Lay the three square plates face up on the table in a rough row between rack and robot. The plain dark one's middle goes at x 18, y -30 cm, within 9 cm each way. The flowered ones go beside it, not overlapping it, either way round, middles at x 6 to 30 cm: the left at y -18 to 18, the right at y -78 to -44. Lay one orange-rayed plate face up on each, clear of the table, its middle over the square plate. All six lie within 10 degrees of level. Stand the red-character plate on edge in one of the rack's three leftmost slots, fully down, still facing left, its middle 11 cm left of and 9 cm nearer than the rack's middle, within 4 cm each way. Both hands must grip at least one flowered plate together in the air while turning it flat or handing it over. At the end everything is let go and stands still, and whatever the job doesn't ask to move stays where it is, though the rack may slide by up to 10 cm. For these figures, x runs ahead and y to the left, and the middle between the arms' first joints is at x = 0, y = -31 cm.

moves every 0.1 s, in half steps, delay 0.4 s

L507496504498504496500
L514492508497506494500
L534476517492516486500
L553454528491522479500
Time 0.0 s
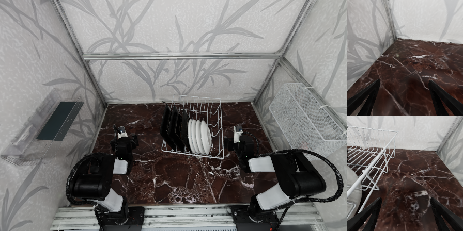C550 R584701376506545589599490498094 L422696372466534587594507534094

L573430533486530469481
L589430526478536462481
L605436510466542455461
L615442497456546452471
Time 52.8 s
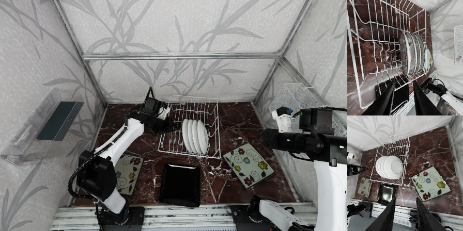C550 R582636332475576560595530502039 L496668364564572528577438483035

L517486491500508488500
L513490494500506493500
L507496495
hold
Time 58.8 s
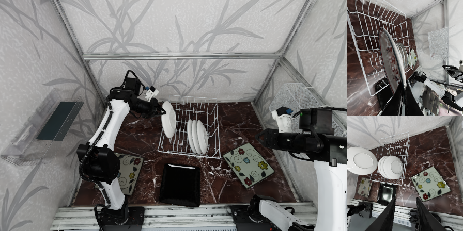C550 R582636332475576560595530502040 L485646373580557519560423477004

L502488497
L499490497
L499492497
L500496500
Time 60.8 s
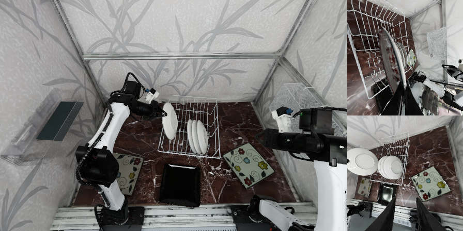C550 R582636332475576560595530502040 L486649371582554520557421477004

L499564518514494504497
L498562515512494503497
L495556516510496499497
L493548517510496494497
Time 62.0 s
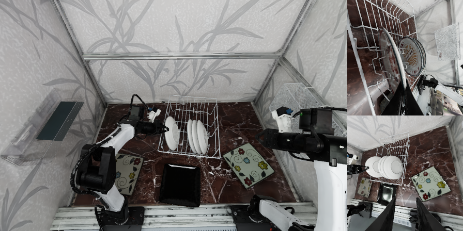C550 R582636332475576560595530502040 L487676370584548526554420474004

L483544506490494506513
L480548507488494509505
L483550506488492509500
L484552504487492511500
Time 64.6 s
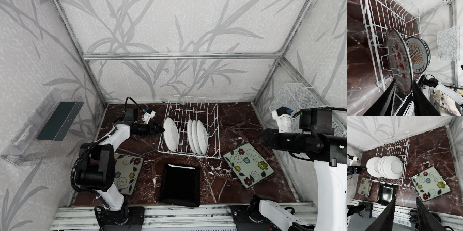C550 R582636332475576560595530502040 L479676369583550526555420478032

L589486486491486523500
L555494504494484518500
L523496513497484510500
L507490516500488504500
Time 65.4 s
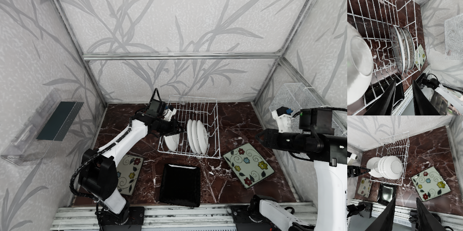C550 R582636332475576560595530502040 L504667361572566521569431479032

L509478505
L508486502
L505490503
L503492502
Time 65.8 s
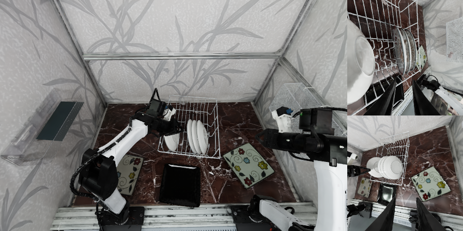C550 R582636332475576560595530502040 L504667362571567523570432481032

L502494501
L502496501
L502496501
L502496501
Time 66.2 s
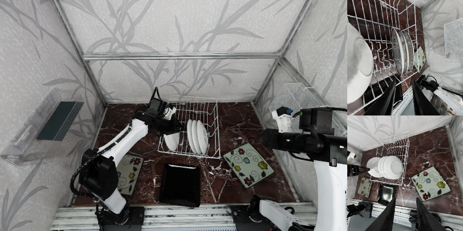C550 R582636332475576560595530502040 L505665362571566523570431480032

hold
hold
hold
L508506502500498500500
L516514505
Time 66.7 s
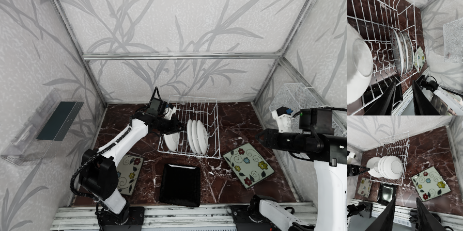C550 R582636332475576560595530502040 L505665362572566523570431480032

L529532510499496502500
L539550516496492502500
L535568520494492503500
L523576520493492505500
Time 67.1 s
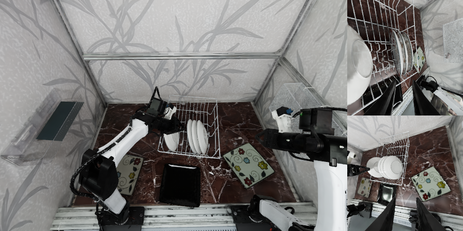C550 R582636332475576560595530502040 L506665362572565524569431479032

L507576520494494503500
L500572521496494502500
L503566515
L505562515497498498500
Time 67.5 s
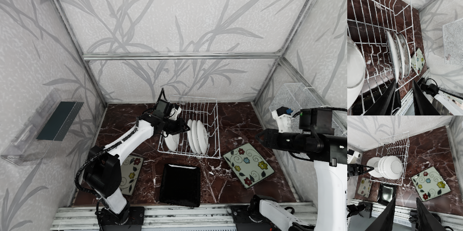C550 R582636332475576560595530502040 L512669364572565525569431479032

L516544512497502489490
L525532505496506479490
L527518497497510473485
L526510494496512470490
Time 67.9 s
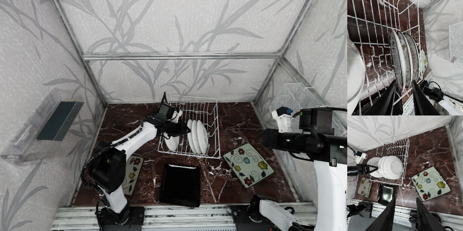C550 R582636332475576560595530502040 L513677367571565526570431481032

L517508494497510477494
L509508496496506486500
L505512496495504493500
L502512497496504495500
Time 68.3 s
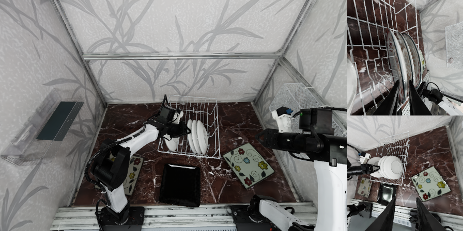C550 R582636332475576560595530502040 L517679367577559525563425480015

L500512496496504495488
L499514497496504495488
L500512496498504496500
L500512496
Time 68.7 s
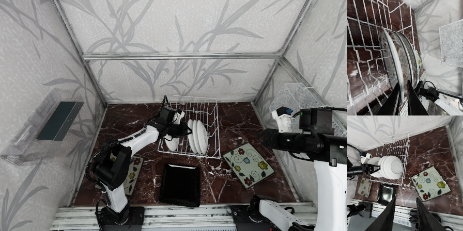C550 R582636332475576560595530502040 L519678367581554524559422479012

L500510496
L502484497503504495497
L505458499508506491497
L501438498509506489497
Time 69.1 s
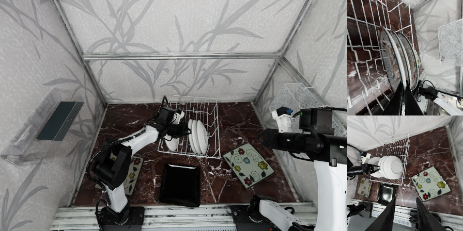C550 R582636332475576560595530502040 L518679367582552523556420478004

L497418498509508484497
L491400495510508478497
L489382496511508474497
L480368498513508470497
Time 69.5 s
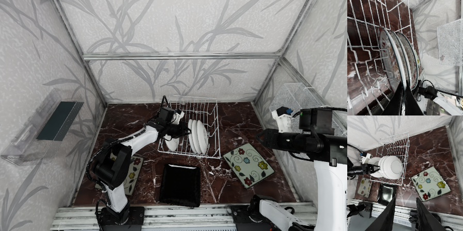C550 R582636332475576560595530502040 L518679367583551522556420478004

L474356497514506467497
L469350498516506463497
L466350494516506461497
L458366489513508466497
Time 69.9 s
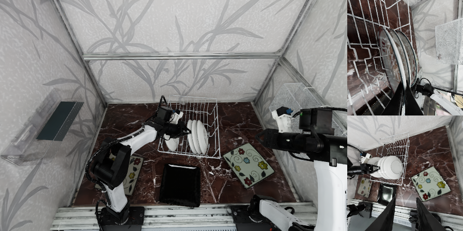C550 R582636332475576560595530502040 L517677367585549519552417480004

L450384487510508475497
L442386488511508485497
L436386491510504494497
L433376496514500499497
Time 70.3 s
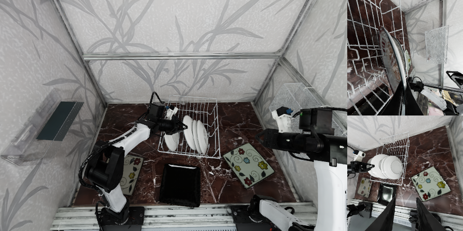C550 R582636332475576560595530502040 L510666368591538519541410484004

L436368495518500501497
L452382486517502498497
L465402480514504499497
L481424473513506498497
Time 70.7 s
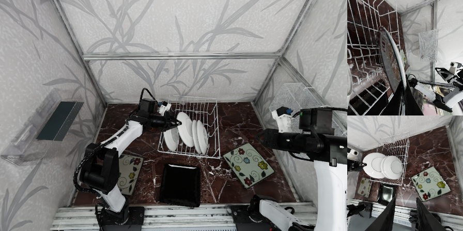C550 R582636332475576560595530502040 L501659370591536519539409487004

L493434473512508495497
L497432477515508495497
L499428481518506492497
L500426484518506492497
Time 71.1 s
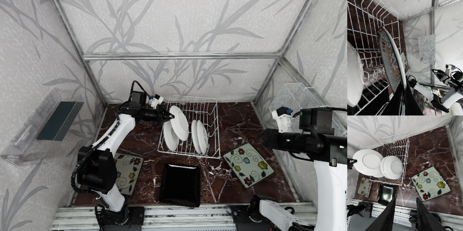C550 R582636332475576560595530502040 L494652372590538521542410487004

L499426486519506490497
L499430486518506492497
L501446487516504493497
L501474491506504497497
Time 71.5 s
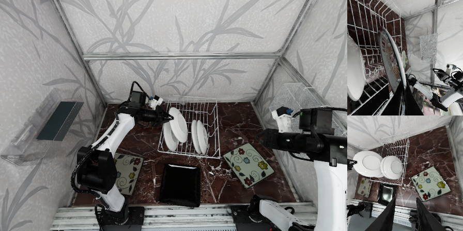C550 R582636332475576560595530502040 L494653371589540520543410489004

hold
L500514507
L499518509
L499516509
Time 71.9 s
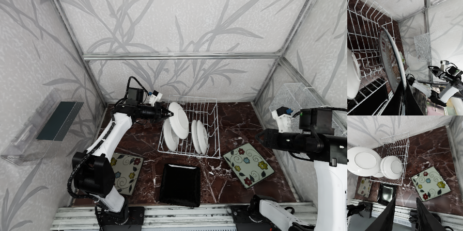C550 R582636332475576560595530502040 L494643369591535521539410480004

L499516509
L500512507
L500508504
L498502503
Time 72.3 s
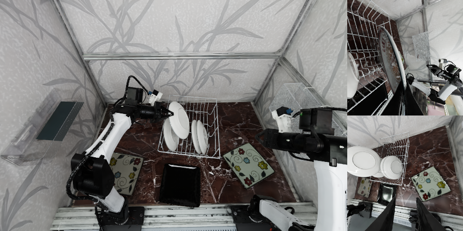C550 R582636332475576560595530502040 L494642368592534520538410479004

hold
hold
hold
hold
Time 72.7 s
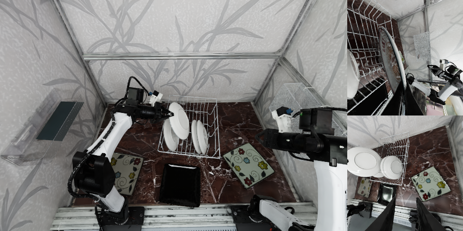C550 R582636332475576560595530502040 L494644368592535519538410481004

hold
L493502484498494511497
L485502466494490522497
L479478421498486536497
L472446380505486544497
L475420343511494545497
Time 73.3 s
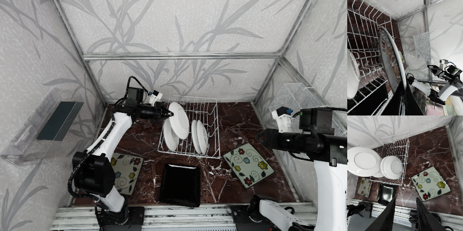C550 R582636332475576560595530502040 L494644369591536520539410481004

L477416328513498545497
L462452333511496553497
L447494343505492563497
L421538376504486576497
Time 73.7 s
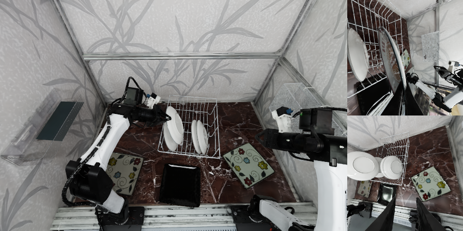C550 R582636332475576560595530502040 L491639356582551525556419484004

L400560405508482583497
L387586449509478588497
L382598476512478592497
L388616498510480596497
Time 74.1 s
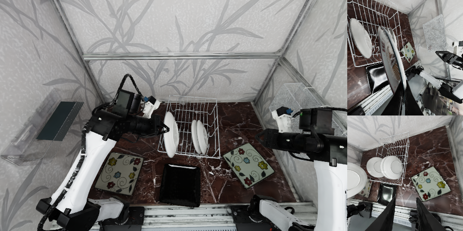C550 R582636332475576560595530502040 L489628333572564528569433475004

L394630508509482597497
L400636514508486599497
L402634518510490598497
L403630520515492599497
